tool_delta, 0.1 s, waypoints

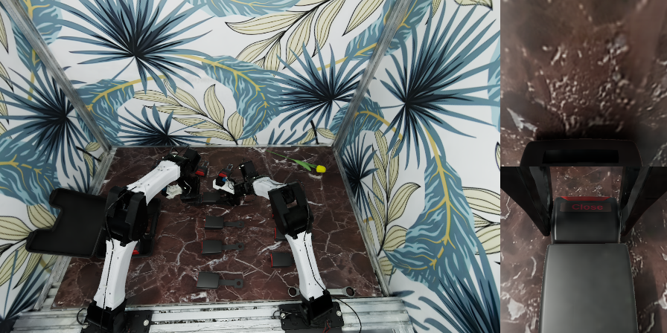R -105 874 508, -87 49 -6, -7 0 100, 48. L -199 870 500, 14 99 0, -6 0 100, 53. Camera 894, 3 79 61, 100 -4 0

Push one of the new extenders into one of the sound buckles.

R499500497498498501456 L499502500499500500459
